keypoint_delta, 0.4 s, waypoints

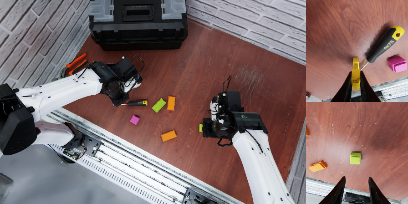R 225 670 39, 0 100 -1, 100 0 -8, 49. L -149 704 182, -1 100 0, 56 0 -83, 15. Camera 754, -1 97 22, 100 1 0

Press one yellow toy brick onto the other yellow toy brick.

R493519509497499503506499499 L502505502492499511509499487
